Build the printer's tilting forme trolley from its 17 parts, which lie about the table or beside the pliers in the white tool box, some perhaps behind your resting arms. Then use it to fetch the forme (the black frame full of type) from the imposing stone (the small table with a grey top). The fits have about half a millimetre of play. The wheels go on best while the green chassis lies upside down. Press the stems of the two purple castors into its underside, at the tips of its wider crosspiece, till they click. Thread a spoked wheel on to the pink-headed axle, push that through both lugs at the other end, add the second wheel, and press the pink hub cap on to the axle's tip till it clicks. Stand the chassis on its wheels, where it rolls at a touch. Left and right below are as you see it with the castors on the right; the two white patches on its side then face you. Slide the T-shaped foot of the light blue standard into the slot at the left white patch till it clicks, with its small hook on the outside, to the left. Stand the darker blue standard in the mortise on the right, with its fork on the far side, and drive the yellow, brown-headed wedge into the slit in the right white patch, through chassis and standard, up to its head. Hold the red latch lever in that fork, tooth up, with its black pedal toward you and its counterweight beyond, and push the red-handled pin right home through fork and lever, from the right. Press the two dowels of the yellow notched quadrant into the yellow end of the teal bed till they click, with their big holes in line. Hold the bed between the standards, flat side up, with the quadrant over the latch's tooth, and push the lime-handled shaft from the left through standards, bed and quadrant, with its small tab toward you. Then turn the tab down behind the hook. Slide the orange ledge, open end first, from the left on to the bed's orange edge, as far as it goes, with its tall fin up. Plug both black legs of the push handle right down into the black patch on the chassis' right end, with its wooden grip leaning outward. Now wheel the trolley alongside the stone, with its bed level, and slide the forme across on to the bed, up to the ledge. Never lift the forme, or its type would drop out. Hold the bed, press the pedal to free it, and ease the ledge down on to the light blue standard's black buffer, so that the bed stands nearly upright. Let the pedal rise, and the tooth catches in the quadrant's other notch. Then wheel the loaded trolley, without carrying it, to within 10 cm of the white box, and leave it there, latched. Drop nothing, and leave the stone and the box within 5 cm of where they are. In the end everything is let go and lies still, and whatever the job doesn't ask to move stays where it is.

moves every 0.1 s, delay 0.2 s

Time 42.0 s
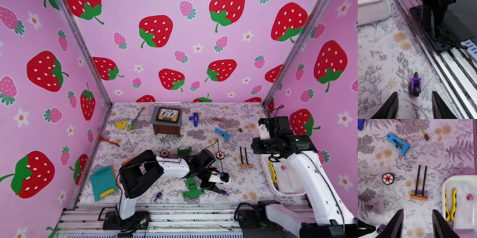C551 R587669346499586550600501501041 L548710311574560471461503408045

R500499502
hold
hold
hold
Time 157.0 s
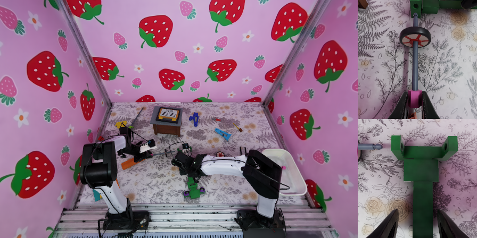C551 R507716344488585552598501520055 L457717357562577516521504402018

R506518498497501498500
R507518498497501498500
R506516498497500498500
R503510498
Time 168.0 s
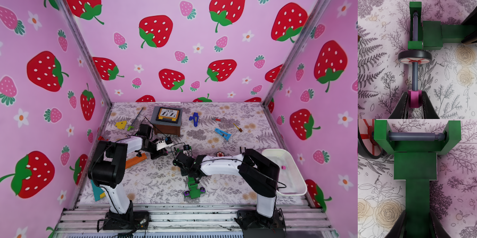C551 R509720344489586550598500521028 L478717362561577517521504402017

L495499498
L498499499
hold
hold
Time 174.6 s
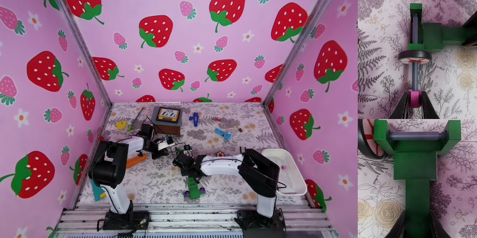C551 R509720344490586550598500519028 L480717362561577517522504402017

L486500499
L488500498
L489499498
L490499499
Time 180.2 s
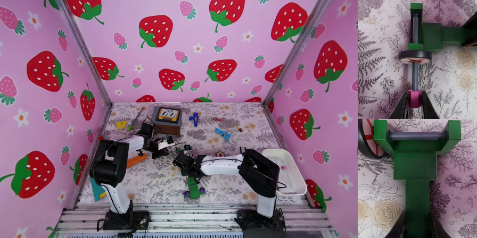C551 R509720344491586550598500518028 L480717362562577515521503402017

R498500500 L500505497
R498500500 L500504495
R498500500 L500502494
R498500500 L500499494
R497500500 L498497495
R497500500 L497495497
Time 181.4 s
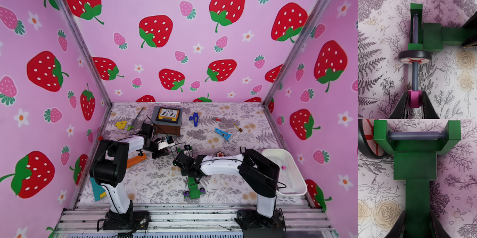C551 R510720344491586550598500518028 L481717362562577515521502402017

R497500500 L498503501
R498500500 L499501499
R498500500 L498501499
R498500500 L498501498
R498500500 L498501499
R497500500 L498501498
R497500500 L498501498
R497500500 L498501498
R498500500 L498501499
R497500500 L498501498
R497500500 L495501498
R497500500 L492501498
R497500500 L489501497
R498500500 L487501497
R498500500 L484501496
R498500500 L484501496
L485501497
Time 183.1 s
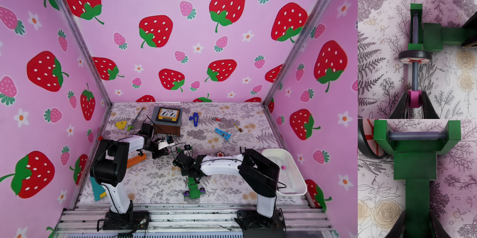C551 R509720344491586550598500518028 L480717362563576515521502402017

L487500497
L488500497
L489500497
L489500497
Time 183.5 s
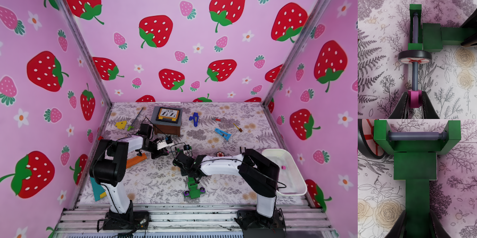C551 R509720344490586550598500519028 L480717362563576515520502402017

L489500497
L490500498
L493500499
L496500499
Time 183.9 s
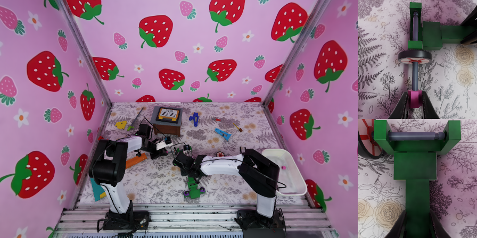C551 R509720344489586550598501520028 L478717362563576515521502402017

L498500500
hold
hold
hold
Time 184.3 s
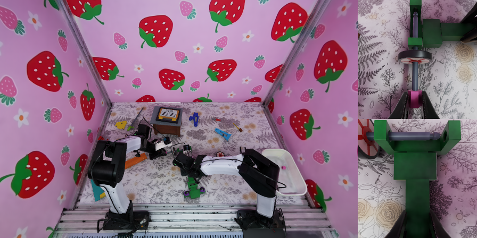C551 R509720344489586550598501520028 L477717361563576516521503402017

hold
L501500500
L502500500
L503500501
L502500501500499501490
L504500502
L505500502
L507501503
L509501503
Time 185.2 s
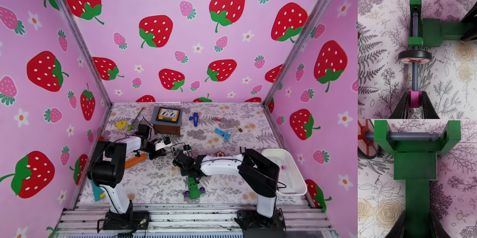C551 R509720344489586550598501520028 L477717361562577516521503402018

L511501504
L512501504
L510501504
L508501503
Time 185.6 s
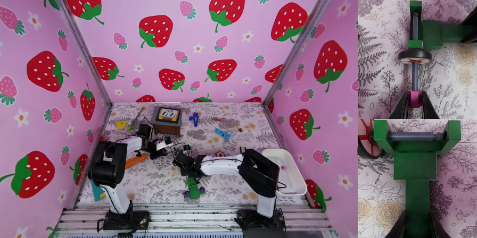C551 R509720344489586550598501520028 L478717361561577517522504402018

L506501503
L506501503
L506501503
L506501503
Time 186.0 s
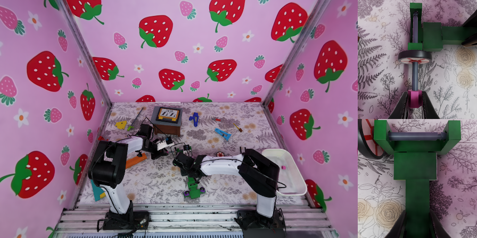C551 R509720344489586550598501520028 L479717362561577517522504403018

L505501503
L504501503
L503501502
L503501501
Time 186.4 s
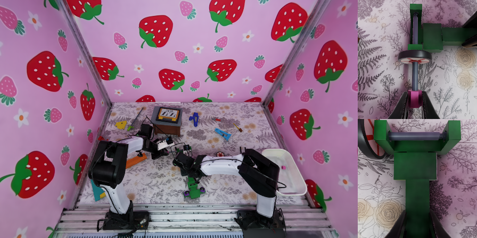C551 R509720344489586550598501520028 L480717362561577517522504403018

L502501501
L502501500
L502501500
L499502501499501499508
L497502501499502499500
L500502502
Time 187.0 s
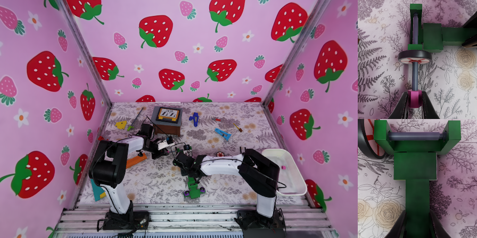C551 R509720344490586550598501519028 L480717362561577517522504402017

L502501501
L502501501
L502501501
L503501501
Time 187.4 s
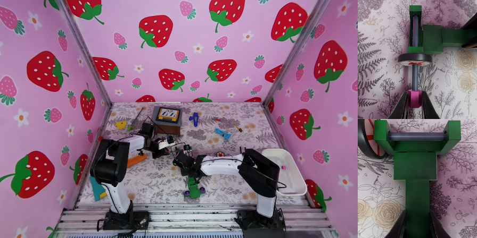C551 R509720345490586550598501519028 L481717362562577515520503402018

L504501502
L505501501
L503501501
hold
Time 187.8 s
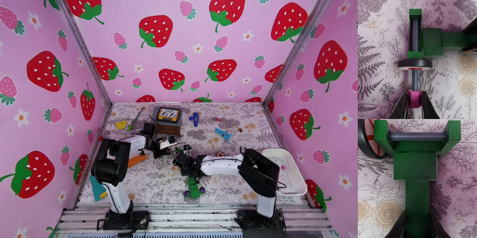C551 R509720345490586550598501519028 L483717363562577515520502402018

L498501500
L497501500
L497501500
L497501500
L497501500
L497501500
L497501500
L498501499
hold
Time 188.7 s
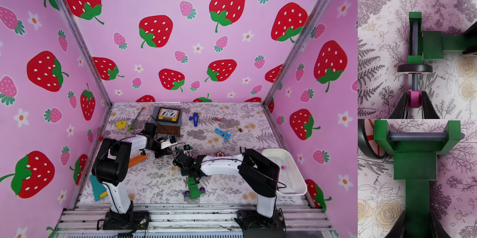C551 R509720345490586550598501519028 L484717363562577515520503402018

L502501500500500500490
L506501501
L509501501
L510501502
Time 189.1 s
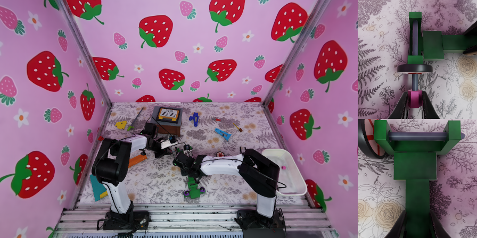C551 R509720345490586550598501519028 L484717363562577515520503402017

L511501502
L513501503
L514501503
L514501503
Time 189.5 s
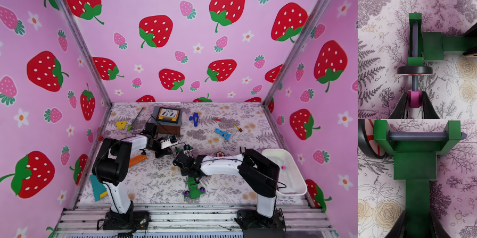C551 R509720345490586550598501519028 L485717363562577515520503402017

L511501503
L508501502
L507501502
L507501502
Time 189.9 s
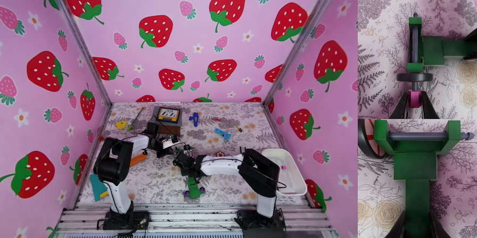C551 R509720345490586550598501519028 L487717364562577515520503402017

L506501502
L506501502
L505501501
L504501501
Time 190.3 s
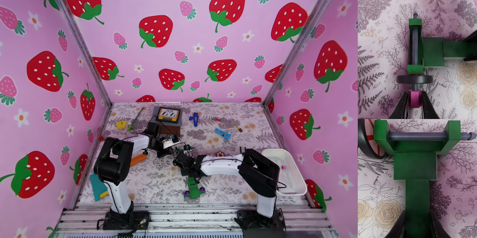C551 R509720345490586550598501519028 L487717364562577515520502402017

L502501501
hold
hold
hold
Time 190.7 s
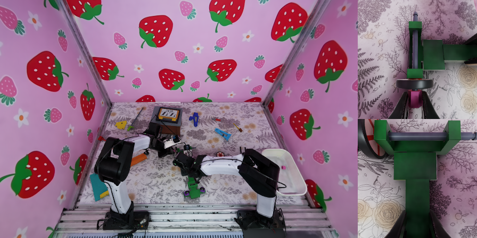C551 R509720345490586550598501519028 L489717364562577515520503402018

hold
L499500499
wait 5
L498501499
L498500499
L498501499
L498500499
L498501499
L498501499
L498501499
L498501499
L498501499
hold
hold
R500500500500500500515
R500500500500500500515
R500500500500500500514
R498499500
R497499500
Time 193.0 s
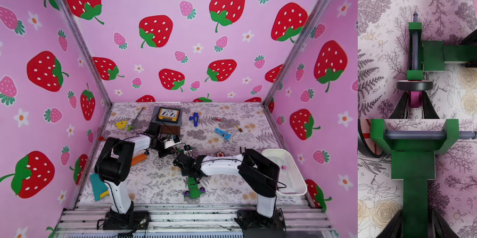C551 R510721344491586551598499519041 L489717364562577515520503402018

R497499500
R497499500
R497499500
R497499500
R497499500
R497499500
R498499500
R498499500
R498499500
R498499500
R498499500
R498499500
R498499500
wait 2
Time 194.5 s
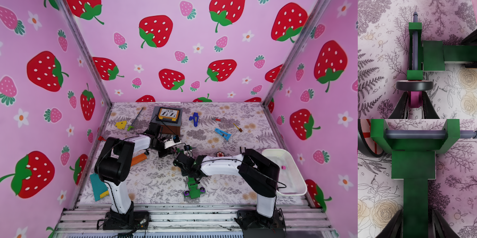C551 R510721344490586550598500519041 L489717364562577515520503402018

hold
R500489496
R501478492
R510469487500498497500
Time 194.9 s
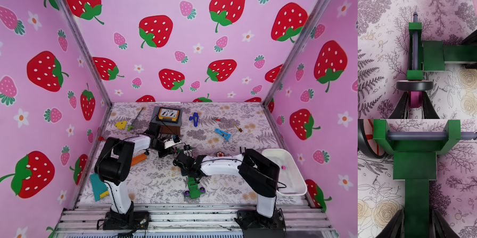C551 R509720345490586550598500519041 L489717364562577515520503402018

R519461483500495494500
R532464483499491490500
R542473484499488485500
R537487487499490486500
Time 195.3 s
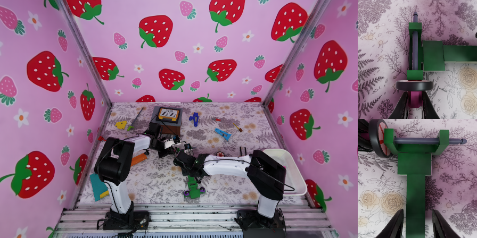C551 R511713342490586550598499521041 L489717364562577515520503402018

R543496487497488482500
R546498488496485479500
R548496491496483477500
R545495493496481477500
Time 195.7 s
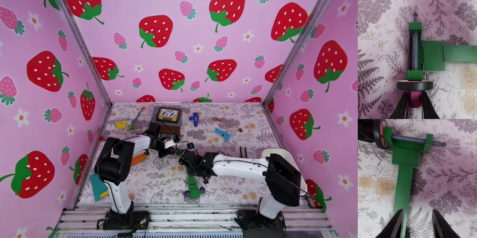C551 R518706339493587548594490532041 L489717364563577515520503402018

R539497497495479477500
R535501499493478476500
R531502503492478477500
R525501506492478478500
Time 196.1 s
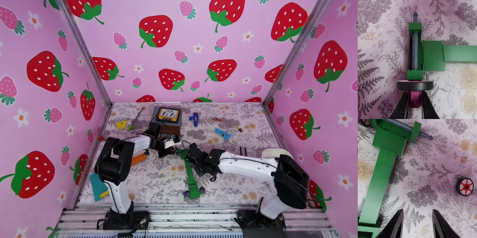C551 R529705339501589545585476547041 L489717364563577515520503402018

R520501509491477479500
R518504509489477479500
R520506509488477479500
R520506508487477480500
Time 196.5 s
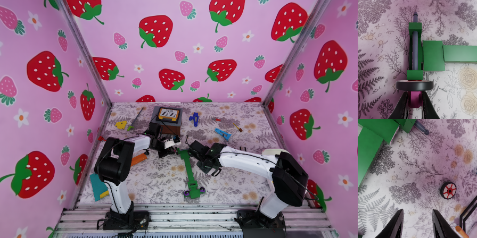C551 R535704343509591541569465563041 L489717364563577515520503402018

R520506507486476481500
R520505506485476481500
R520506506484476482500
R520506505483476482500
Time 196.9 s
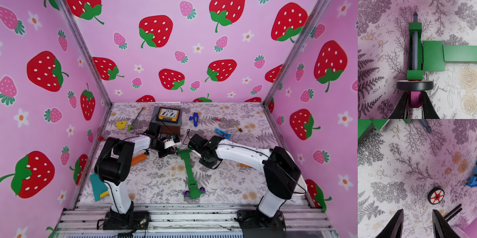C551 R539705349516592535549461578041 L489717364563577515520503402018

R521507505482476483500
R522507504481476483500
R523507503480476484500
R524507501480476485500
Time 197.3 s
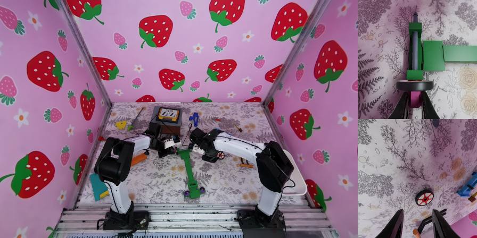C551 R543706355523593529527466590041 L489717364563577515520503402018

R523506499480477486500
R521505497480479488500
R518505496482482490500
R514505492485487492500
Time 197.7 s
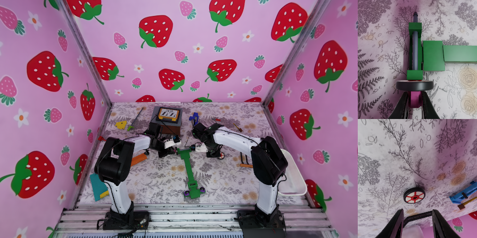C551 R548707359529593521505476597041 L489717364562577515520503402018

R514505490486489493500
R513504491487490493500
R514505492487490493500
R515505493486490493500
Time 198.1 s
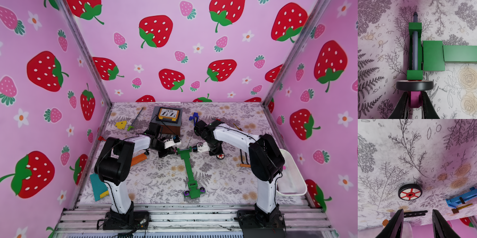C551 R551707361532593517492485599041 L489717364562577515520503402018

R515505492486490493500
R512504491488492494500
R510503489490495495500
R508502487492496496500
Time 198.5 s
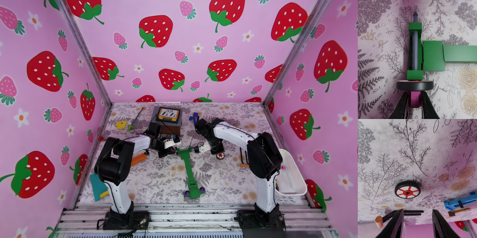C551 R554708363534593513484492598041 L489717364562577515520503402018

R507502487492498496500
R507503487493498496500
R507503488493498496500
R506503489494499497500
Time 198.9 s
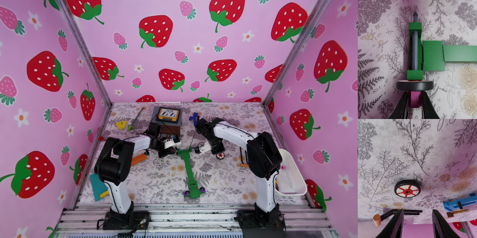C551 R554708363535593512482494598041 L489717364562577515520503402018

R505503492495499498500
R503502494497500499500
R502501497
R501501498
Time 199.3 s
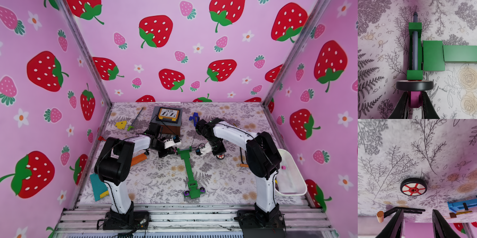C551 R555708361537593509480498598041 L489717364562577515520503402018

R501501499
R501502499
hold
hold
hold
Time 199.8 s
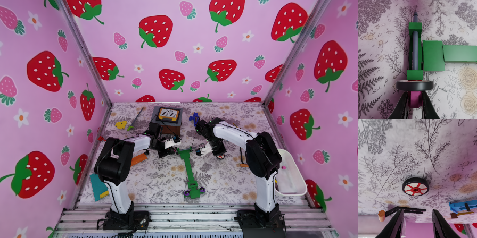C551 R556708360537593508480500598041 L489717364562577515520503402018

hold
hold
R500503501501500500533
R501505501501500500533
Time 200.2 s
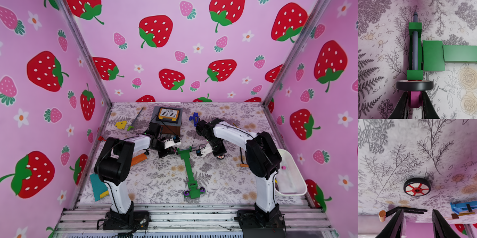C551 R556708360537592507480500598041 L489717364562577515520503402018

R501508502501500500517
R500508503
R499506504
R499507503
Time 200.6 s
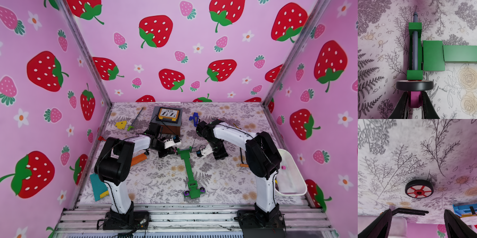C551 R557710359538592507481501598074 L489717364562577515520503402018

R500508503
R501510502501500499500
R501510503
R500507503
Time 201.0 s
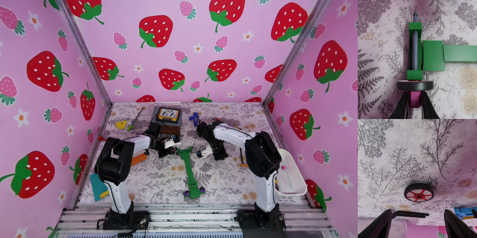C551 R557712359538592507481500598074 L489717364562577515520503402018

R500507504
R501507504
R501509504
R502510504
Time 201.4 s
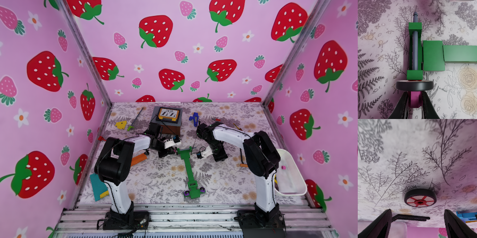C551 R557714359538592506481501598074 L489717364562577515520503402018

R501507505
R501506505
R501507505
R501509504
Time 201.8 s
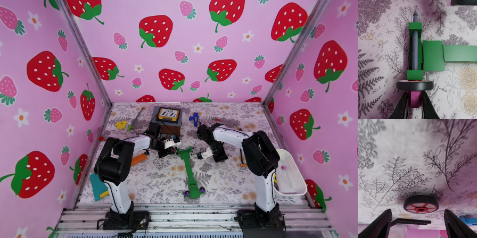C551 R558717359538592506482501598074 L489717364562577515520503402018

R502510504
R501507504
R500503504
R500501504
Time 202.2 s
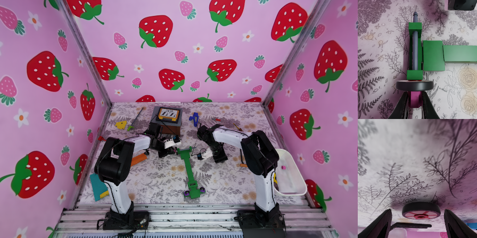C551 R558719359538592506482501598074 L489717364562577515520503402018

R500500504
R500500503
R500500503
R500500503
